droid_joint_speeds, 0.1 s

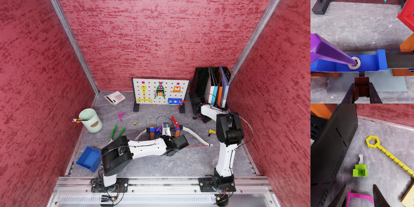R joints 9 120 83 -42 44 76, 432 -360 54, 23 -67 -70, -95 -32 -1, 38. L joints -67 106 73 -40 -44 -65, 255 -9 99, 72 7 -69, 8 -100 -2, 24. Camera -111 64 879, 63 -2 -77, -1 -100 2

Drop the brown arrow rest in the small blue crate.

[0.00, 0.00, 0.00, 0.00, 0.00, 0.00, 0.60, 0.00, 0.01, 0.01, 0.00, 0.00, -0.01, 1.00]
